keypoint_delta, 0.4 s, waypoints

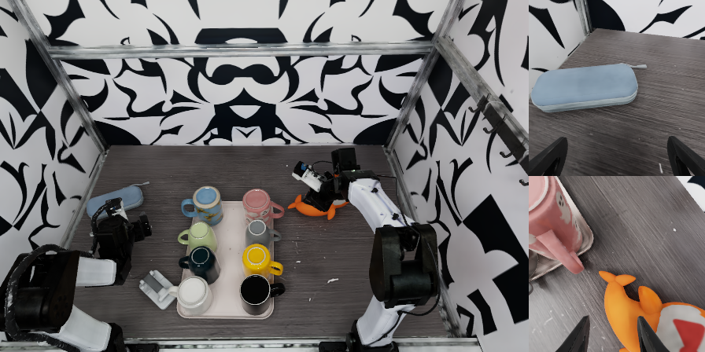R 139 769 535, -43 81 40, 53 -14 84, 45. L -427 832 489, -27 42 87, 96 2 28, 94. Camera 897, 0 78 62, 100 0 0

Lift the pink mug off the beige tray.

R478487523496498432454513441 L500500500
